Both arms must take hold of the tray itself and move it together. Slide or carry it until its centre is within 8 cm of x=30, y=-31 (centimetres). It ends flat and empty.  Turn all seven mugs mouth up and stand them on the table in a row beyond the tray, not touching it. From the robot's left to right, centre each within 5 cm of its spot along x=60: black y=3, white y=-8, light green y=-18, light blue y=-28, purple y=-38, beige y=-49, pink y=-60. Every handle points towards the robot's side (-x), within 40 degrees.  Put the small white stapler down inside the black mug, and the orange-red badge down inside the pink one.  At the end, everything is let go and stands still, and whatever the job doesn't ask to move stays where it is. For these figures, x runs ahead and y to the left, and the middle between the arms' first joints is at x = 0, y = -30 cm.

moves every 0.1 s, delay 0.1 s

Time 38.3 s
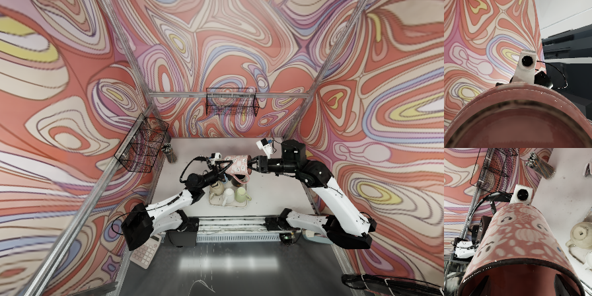C551 R530624318412540525547580537057 L520628321586455526458411484087

R517494494 L501503501
R527493494502501502490 L501503501
R535492493505503505490 L500502501
R534500499510506509495 L489496498499496497490
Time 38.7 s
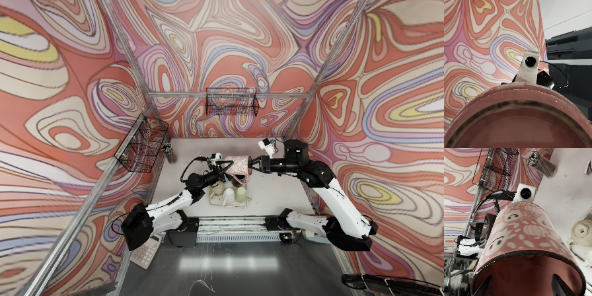C551 R533622318410537524544582537050 L521630322587458527461409486087

R527512505512508512500 L480492495499492494490
R519518514514508513500 L471488498496486492490
R516513520516509515500 L467482501495481489490
R516506523519510516500 L479483516493476488490
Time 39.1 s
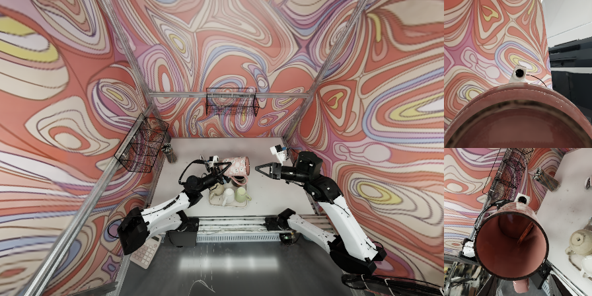C551 R543628317408523533536583543047 L517631321584460535461409489087

R516504522520510516500 L493490530491474489490
R514498518518508513500 L507497539491476492490
R512492514515507510500 L510491537495479492490
R510489511512506507500 L507478529499484489490
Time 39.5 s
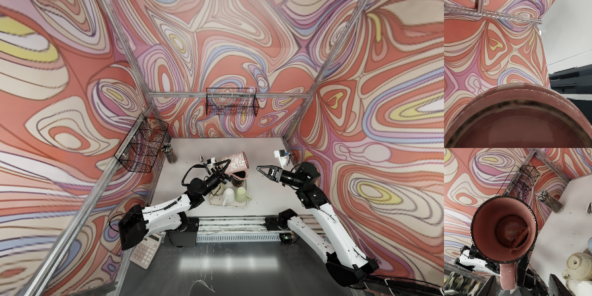C551 R546633321409504540527580553047 L519637329574466558464407492087

R509493510509506505500 L499460517504488485490
R509498511506507504500 L496450510508491482490
R508500511502507503500 L496451506509494483490
R508501510501507502500 L497456503508496484490
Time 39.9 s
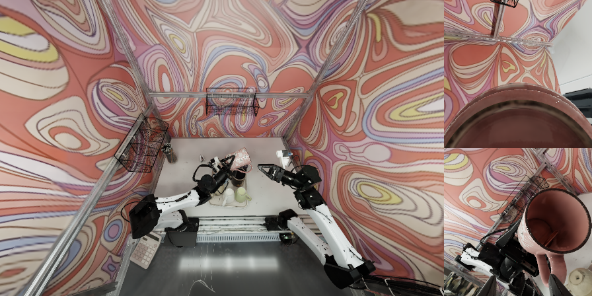C551 R547632322409494540522575562047 L523640337566471570467406492087

R508500510500507501500 L498461501507498486490
R508503511499507500500 L499462499507499487490
R507504512498507500500 L500463499507499487490
R507505512497507500500 L500463499507500487490
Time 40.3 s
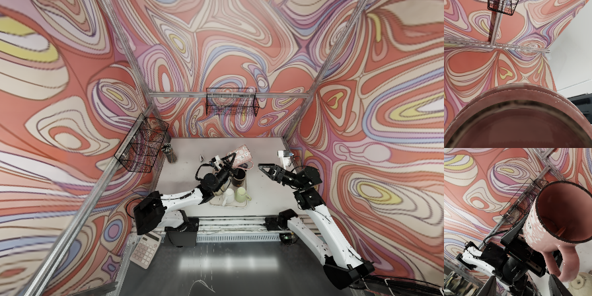C551 R547630321408492539521574564047 L524639340562470572465407491087

R507506512497507500500 L500463498508500488490
R507507512496507500500 L497463496508501488490
R506506510496506500500 L496463494508501488490
R504504508497505500500 L495462492508502488490
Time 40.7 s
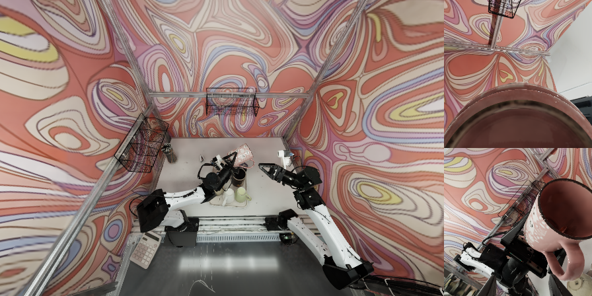C551 R548631323409492541522574563047 L526639342560470574465407491087

R503503505498504500500 L495463492508502488490
R501503503498502500500 L496463492508503488490
R500503502 L496463492508503488490
R500502500 L496466492508503489490
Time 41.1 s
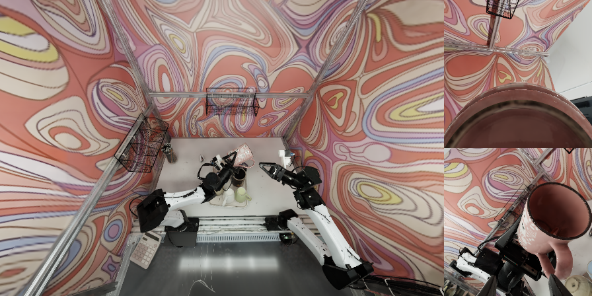C551 R549631324411492545524575561047 L526638342559468574463408489087

L496475493506502491490
L498486494504502495490
L500494496502502498490
L501499498
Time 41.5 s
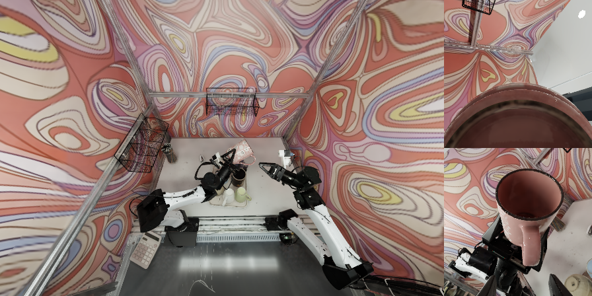C551 R549632324411493545525576561047 L525630340556459572455412484087

L502501499
L501502500
hold
L500502501
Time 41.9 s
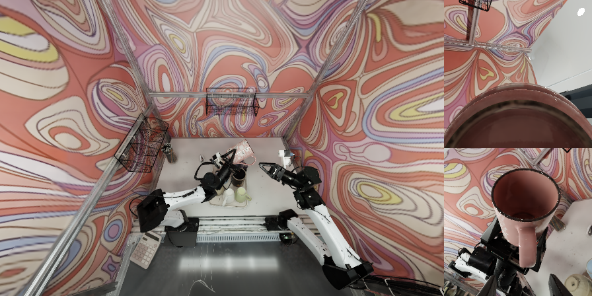C551 R549632325411493545525576560047 L525630340557458570455412484087

L500502501
L500502501
L500502501
L500502501
L500502501
R498501502 L500502501
R495502504 L500502501
R488502509 L500502501
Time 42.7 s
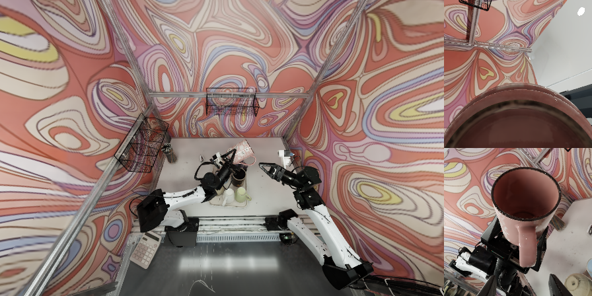C551 R549632324411493545524576560047 L525630340557458570455412484087

R484501513
R483500516
R487496515503503501500
R490492512505503502500
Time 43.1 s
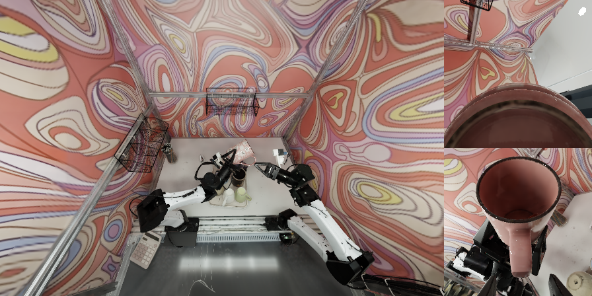C551 R545635326410495543523578558047 L525630340557458570455412485087

R491489509506503502500
R492489507506503502500
R492489507505502501500
R493489507505502501500
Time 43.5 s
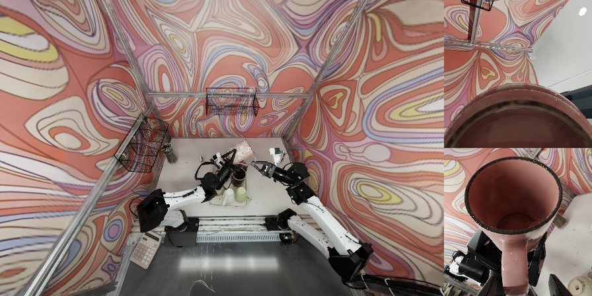C551 R541635329410495543523578558047 L525630340558459571455412485087

R494488506506502501500
R495485504507502502500
R497483502507502502500
R499483501507502502500
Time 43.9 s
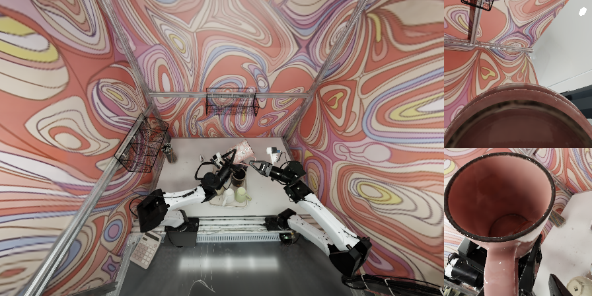C551 R539637331410497544524579556047 L525630340558459571455412485087

R500483500507502502500
R500483500507502502500
R499484500507501502500
R500485499506501501500
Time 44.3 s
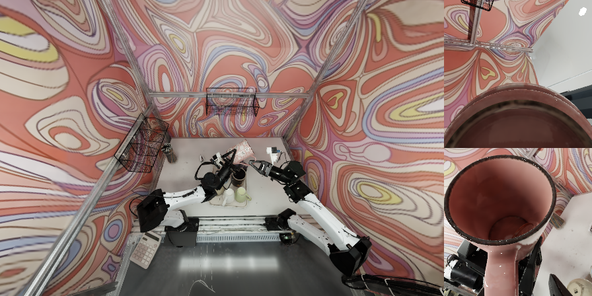C551 R539637332411496545525578557047 L525630340558459571455412485087

R500488500504501501500
R500493500
R500499500500500500460
R500502501499500500460
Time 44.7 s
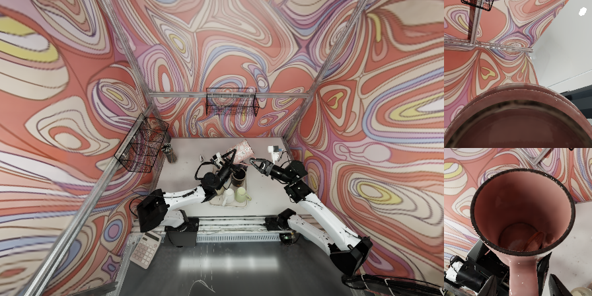C551 R539633331411492545524576561047 L525630340558459571455412485087

R500502501499500500475
R500501500499499500485
R500501500499499500485
R500501499499499500485
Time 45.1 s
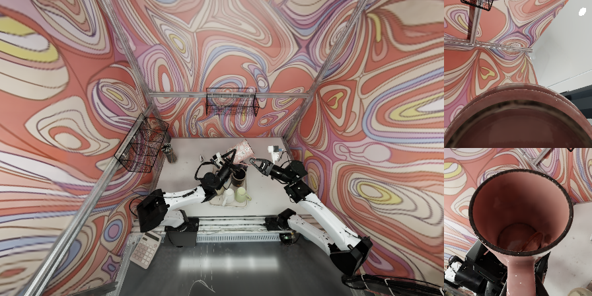C551 R539633332411492545525575561017 L525630340558458570455412485087

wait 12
L500500500500500500514
L500500500500500500507
L500500500500500500506
hold
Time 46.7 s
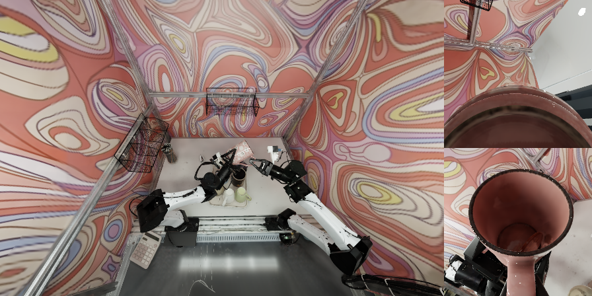C551 R538633331411493545524576560017 L525630340557458570455412485092

R501498501
R501498501
R501498501 L499501499
R501498500 L498502497
R501498500 L489508487
R501498501 L481515477
R505502506501503499490 L474521470
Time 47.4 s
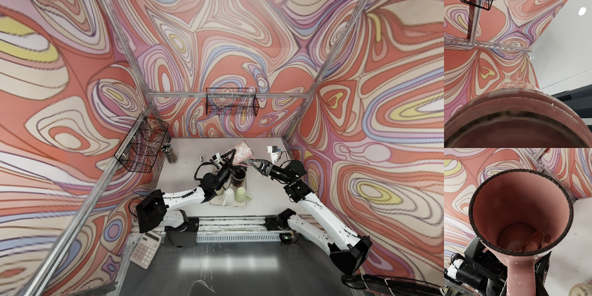C551 R538634330409494541522577560017 L524630338558458570455412485092

R512504517502509497490 L471524469500498501500
R516504523503512497490 L475522476500497502500
R522511533502515493490 L480520487501496505500
R526518540502516490490 L485517496502494508500
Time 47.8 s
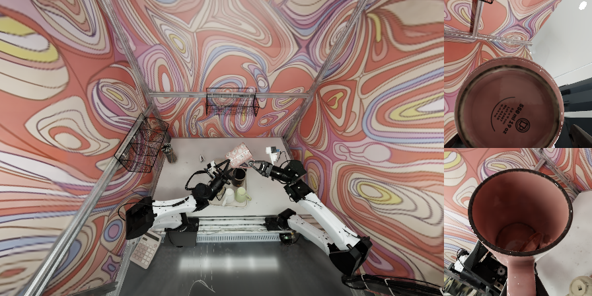C551 R539636330409497540523577559017 L517635327561458567455412485093

R527522541502515487490 L490522500502494512500
R525516535505511487490 L503539508500494521500
R523505528510508488490 L513552515498494528500
R521497527513506488490 L519556518498495531500
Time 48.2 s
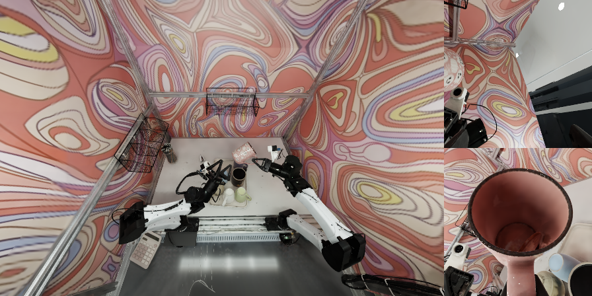C551 R548651344418516555545578544017 L509628324554448566452416474093

R514485519515502491490 L521555514496498529500
R513484521515502491490 L522555513496499530500
R515486523515502490490 L521555513496499531500
R518491529514504488490 L520555515497498532500
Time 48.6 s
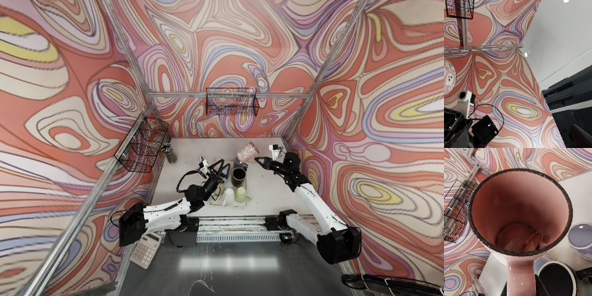C551 R555658352425526560557572539017 L510631327557453567465412468093

R514488524513503491490 L520552513496499529500
R514489525513503490490 L520551513496500529500
R515489527513503489490 L519549514497500529500
R519491533514504488490 L518547515498499530500
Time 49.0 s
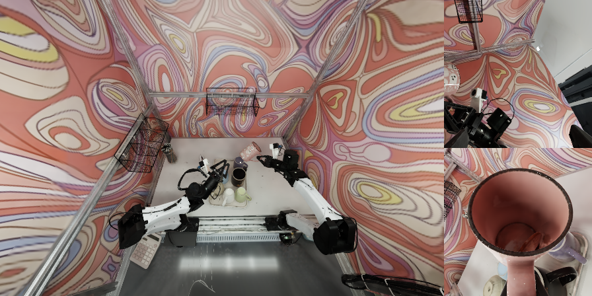C551 R561665359432535564567566535017 L511635329561459568481409463093

R515487528514503490490 L517543512497500526500
R516488528513503490490 L517544512496500526500
R516487531513503489490 L516545513496500527500
R519489537513504488490 L515546515497500529500
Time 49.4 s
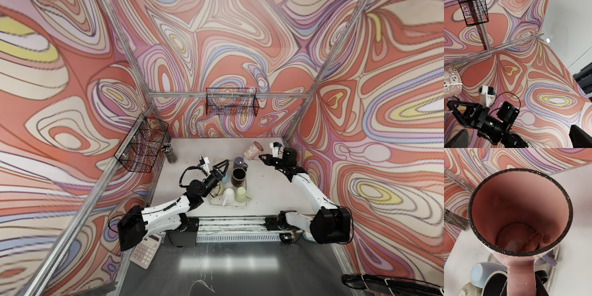C551 R567672366441544568576557529017 L512637332565465567494409458093

R515486531513503490490 L514544513496500526500
R516488531513504489490 L514545512496501526500
R516487534514504488490 L514546512496501527500
R519488541514505487490 L513547514497501528500
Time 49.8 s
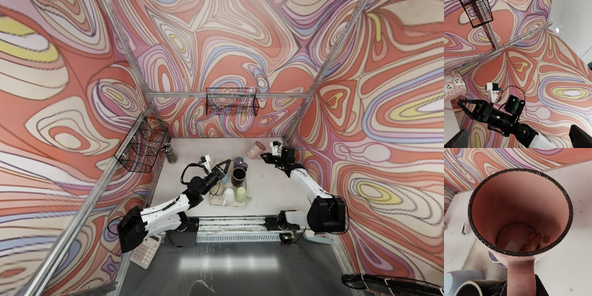C551 R573679373451552570584548523017 L513639334568471567508412454093

R516484537514504490490 L513546512495501525500
R518482539515504489490 L513548513495501526500
R519481542516504489490 L513549514495501527500
R521482548517505487490 L512550516496501529500
